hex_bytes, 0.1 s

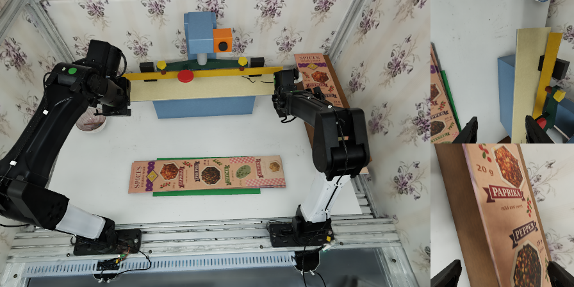R 346 694 598, 74 49 46, 64 -73 -24, 90. L -265 564 482, 0 86 50, -4 -50 86, 48. Camera 840, 0 86 52, 100 0 0

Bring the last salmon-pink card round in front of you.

7FA81F7DD73384B737000800800800800800800760
